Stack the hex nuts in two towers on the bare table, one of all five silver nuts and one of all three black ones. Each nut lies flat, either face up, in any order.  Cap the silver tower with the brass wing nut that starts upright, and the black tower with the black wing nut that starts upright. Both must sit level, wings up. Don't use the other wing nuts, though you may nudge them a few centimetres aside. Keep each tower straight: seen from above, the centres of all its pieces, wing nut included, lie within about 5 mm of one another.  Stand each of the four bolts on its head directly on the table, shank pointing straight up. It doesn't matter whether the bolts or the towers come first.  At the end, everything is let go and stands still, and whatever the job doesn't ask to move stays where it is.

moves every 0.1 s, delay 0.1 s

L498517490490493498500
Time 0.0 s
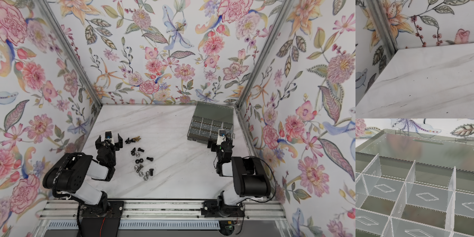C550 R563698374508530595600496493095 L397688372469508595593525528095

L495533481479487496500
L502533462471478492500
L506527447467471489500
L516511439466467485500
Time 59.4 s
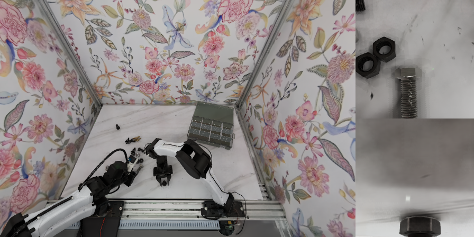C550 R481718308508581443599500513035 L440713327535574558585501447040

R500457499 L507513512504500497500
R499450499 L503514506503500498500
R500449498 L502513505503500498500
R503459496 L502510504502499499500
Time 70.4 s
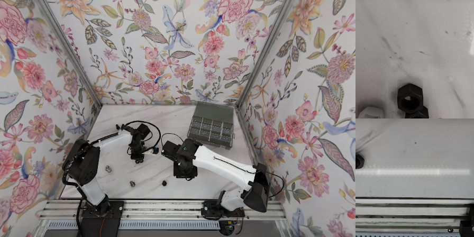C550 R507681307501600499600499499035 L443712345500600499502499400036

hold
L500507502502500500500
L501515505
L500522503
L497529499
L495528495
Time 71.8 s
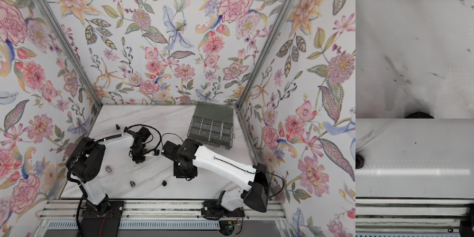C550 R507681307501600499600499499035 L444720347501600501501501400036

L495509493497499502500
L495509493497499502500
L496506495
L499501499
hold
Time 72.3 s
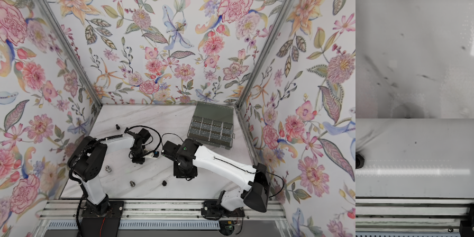C550 R507681307501600499600499499035 L443723345499600498502498400036

L500498501
L500498501
L500498501
L500498501
hold
hold
hold
L500498501
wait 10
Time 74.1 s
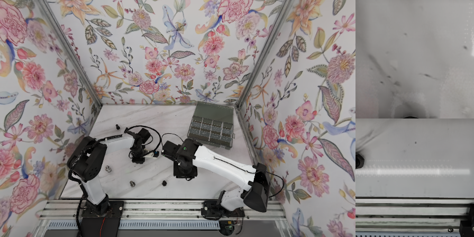C550 R507681307501600499600499499035 L443722345500600499502499400036

hold
L500500500500500500480
L500500500500500500480
R493500508504494500500 L498489497499500500489
R486500516508488501500 L496479493497500501494
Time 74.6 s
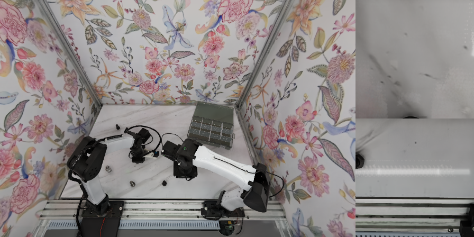C550 R507681307501600499600499499035 L443722345500600499502499400023

R466498534517477503500 L492468496498496501494
R450497548524467505500 L490462501499492501494
R430500562531458510500 L474469509500481500504
R419504570535453514500 L459478512499472500500
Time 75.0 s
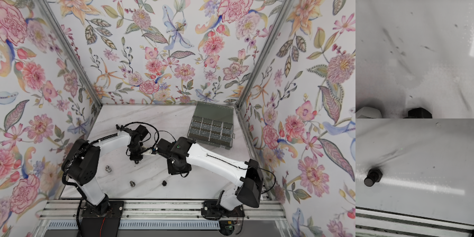C550 R498681316497599510598501519035 L440713346500600500508500400023

R414510572536450519493 L439489516498459501500
R411514572537449522493 L429495519498452500500
R415521570534450524500 L424496522498448500500
R416524567531450527500 L423497524499447500500
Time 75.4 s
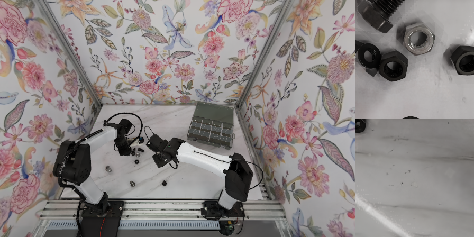C550 R478686332476593529582503558029 L423710351500600499543499410023

R421525562526453528500 L424500526499447500500
R426523555522456529500 L424507525497447500500
R442520542517466524500 L432516522497453499500
R454516532513474520500 L439522521498459499500
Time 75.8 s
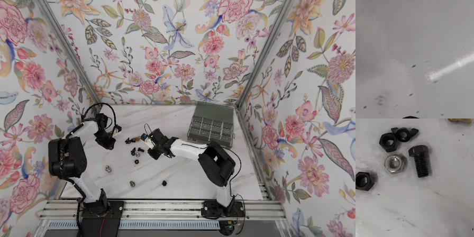C550 R459705353446579527548503588029 L393708361500600502589501455023

R467505520510484516500 L460526515498472499500
R477500513508491512500 L474527514499482500500
R486497507506495509500 L489525510499492500500
R491498505504497506500 L496523508
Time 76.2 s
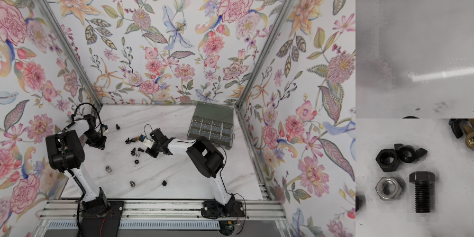C550 R452713358436573522535502594029 L379714364500600500599500484023

R494499503503498505500 L500519505
R495500502502498504500 L502518501498500499500
R496500502502498504500 L503517498497500499500
R496501501502498503500 L503515498496500499500
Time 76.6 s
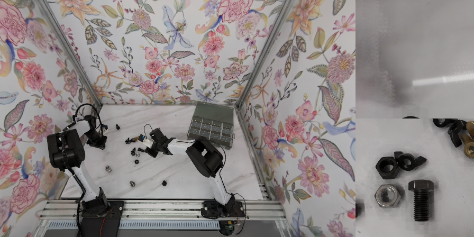C550 R451712359433571523534501594029 L378717366500600502599501486023

R497501501502498503500 L502514498496500499500
R497501501502498503500 L503514498496501499500
R498501501501499503500 L503513498497501499500
L503512498497501499500
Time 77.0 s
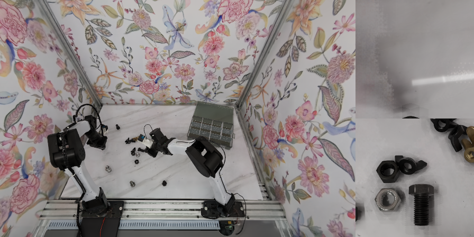C550 R450712360432570523533501594029 L378718366500600501599500487023

L502510498
L502507498
L501503499
hold
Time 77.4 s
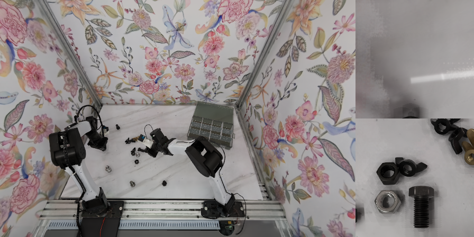C550 R449712360431568523532501595029 L378721365501600499599499487023

hold
hold
R495501502 L500500500500500500516
R489502505499502499500 L500501500500500500516
R479502508 L500496500500500500510
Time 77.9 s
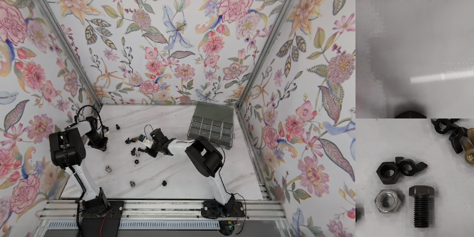C550 R449713360431569523532501595029 L378721365501600499599499487033

R472498512 L500492500
R478499509501502500500 L500481500
R486503502 L499470501
R494507498 L499464503
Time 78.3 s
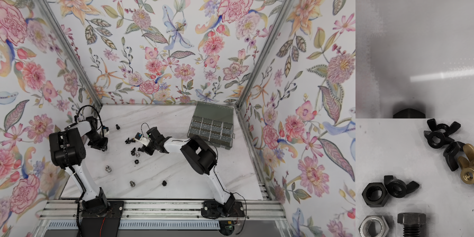C550 R444714364431568523533501594029 L379720365501600497599499487038

R496506499 L499463504
R496503499 L499470501
R495499500 L500476500
R495498499 L500480501503500500500
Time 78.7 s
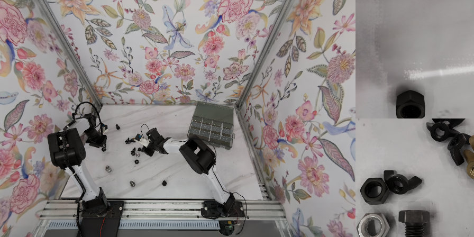C550 R444716364431569523533502594029 L378715365501600496599498487038

R496499499 L499482503504500501500
R496499499 L498482504504500501500
R496499499 L498482504504500501500
R496499499 L498484505504500501500
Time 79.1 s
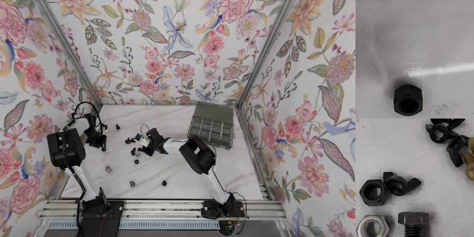C550 R443716364431569523534501594029 L379715364501600496599498487038

R497499500 L499489504503500501500
R499499501 L500496501
R499498502
R499497502
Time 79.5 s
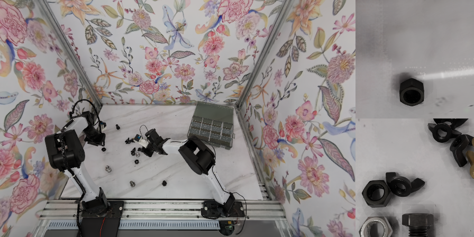C550 R443717363432569524534501594029 L378710366500600500599500487038

R499497501
R499498501
R499498501
R499498501
R499498501
R499498501
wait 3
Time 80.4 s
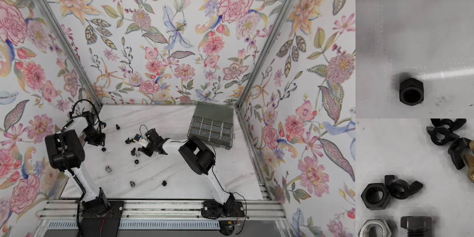C550 R442716363432569525535501594029 L378710366500600499599500487038

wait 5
R500505500
R499511501501500501500
R499516501
R501519499
R503517497499500499500
R504514496
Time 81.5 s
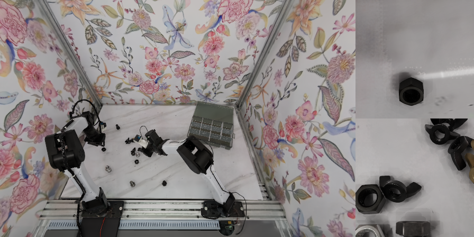C550 R441719364431568526535500594029 L378710365500600499599500487038

R505511496
R505510496
R505510495
R505510495
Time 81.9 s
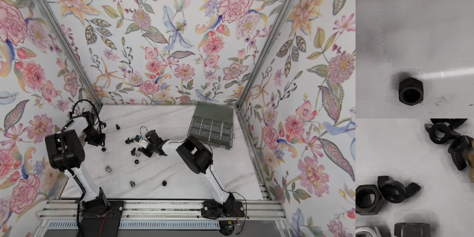C550 R441720365431567526535500594029 L378710365500600499599500487038

R506510495
R506511495498500498500
R505509496
R503506497
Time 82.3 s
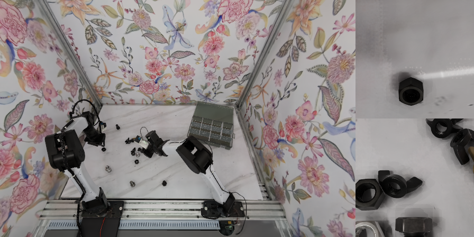C550 R442721364431568525535500594029 L378710365500600499599500487038

R501502499
hold
R501501499
R501501499
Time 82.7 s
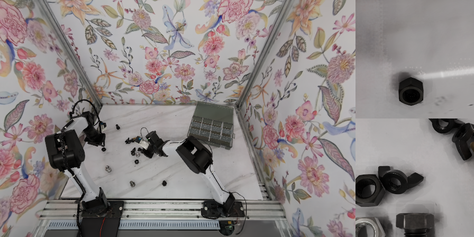C550 R442722364431568525535500594029 L378710365500600499599500487038

R501502499
R501502499
hold
R501502499
R501501499
hold
R501501499
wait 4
R501501499
hold
R501501499500500500481
R501502499499500500481
R503492499499500498490
R506482497498501496495
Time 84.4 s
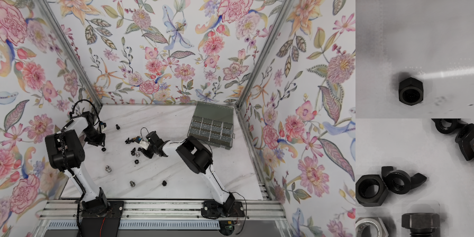C550 R442722363430568524534501594015 L378710365500600499599500487038

R509471495497500494495
R511459494496500492495
R523452490496498486504 L507494499500506500500
R532446486496495481500 L514487497499511500500
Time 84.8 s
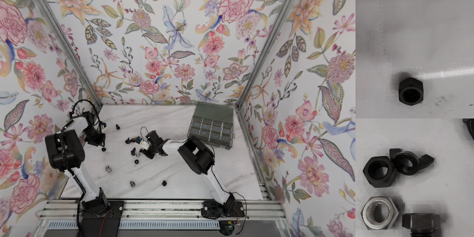C550 R446721359437576518534505594015 L378710365500600499599500487038

R550446479496492473500 L533486495500524500500
R565451474495489466500 L550486493501535500500
R579461470494488459500 L569486489503546500500
R587469468493487455500 L578485487504552500500
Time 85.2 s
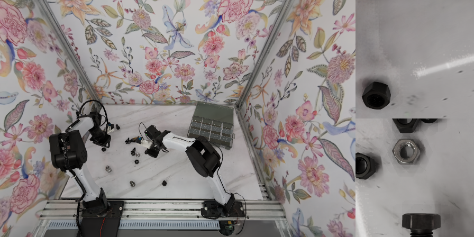C550 R459711352459591507529505596015 L389710363501600496593498463038

R590473468494487453500 L582485488505555500500
R590472468495487452500 L583487489505555499500
R586476470497487453500 L576489491505551499500
R582480472499487454500 L570490492504546499500
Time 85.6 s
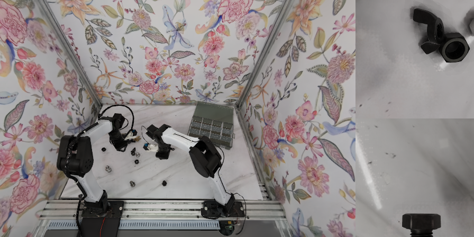C550 R483708343503600496521503598015 L417709358499600496558497418038

R576492471499487456500 L552494496505534498500
R573503470499487457500 L538499501505524498500
R560510476500490464500 L520503505505513498500
R546512483501492472500 L509508506503506499500
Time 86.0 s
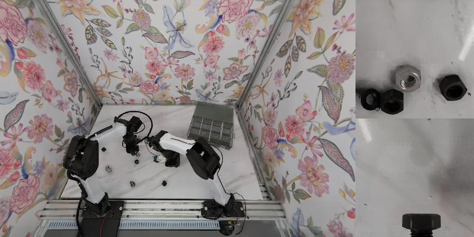C550 R504710333544590494510501599015 L434709354499600498525498403038

R527511493501494483500 L503509503501503499500
R515511498501496490500 L501509501
R506505503502497495500 L501504501
R504501503502497496500 L502501502
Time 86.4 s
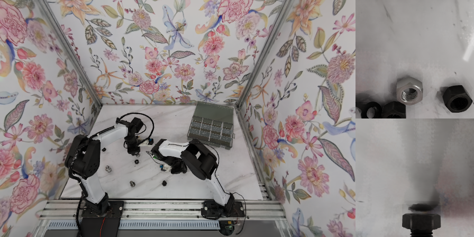C550 R512716328559581494506502600015 L435712355499600498522499402038

R503501502501498497500 L502500502
R503501502501498497500 L502499501
R503501502501498497500 L501500501
R503501502501498497500
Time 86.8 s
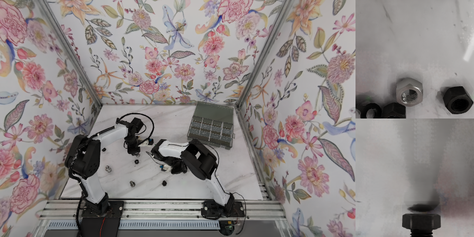C550 R512716328559580495506502600015 L435712355499600499522499402038

R503501502501498497500
R502501502501498497500
R502501502
hold
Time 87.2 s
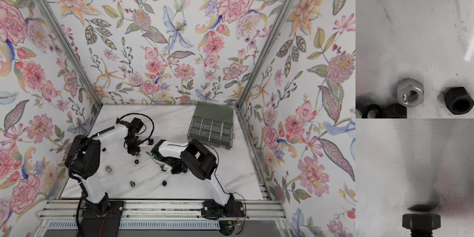C550 R513716329560580496505501600015 L435712355499600499521499402038

hold
hold
hold
hold
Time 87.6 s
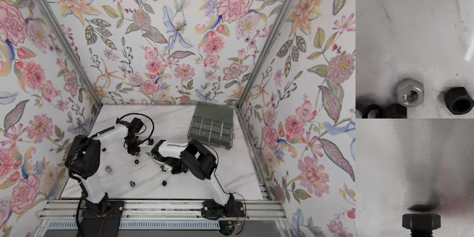C550 R513716329561579497504501600015 L435712355499600499521499402038

hold
R500501500500500500521 L502507502
R500501500499500500521 L503515505502500499500
R501495499499500500513 L502522504
R501486499 L501525503
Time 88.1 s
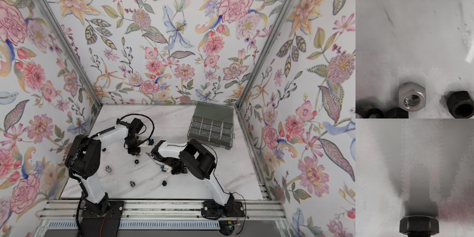C550 R513717329561579497504501600035 L435714355500600500521500402038

R501468499 L501522503500500500500
R501452499 L501517504
R501445499500500500521 L501512503
R503444498500500501521 L500509500500500500500
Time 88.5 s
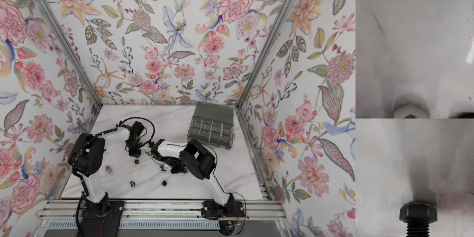C550 R512714329562579497504501600040 L435720355499600499521500402038

R505456496499500500511 L500506500
R507468496 L500504501
R506477496 L500504501
R505480497 L500504500
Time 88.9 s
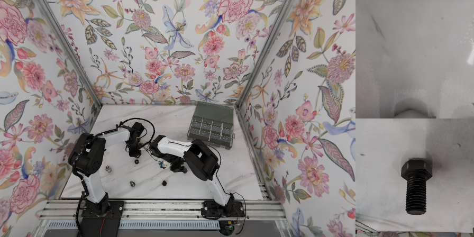C550 R512706329562579497504501600055 L435721355500600500521500402038

R503481498 L500503500
R503482498
R502484498
R501488498
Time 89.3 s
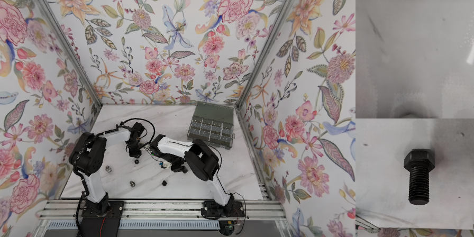C550 R513704329562579497504501600055 L435722355499600499521499402038

R502493498
R502497498
R503499497
R503499497
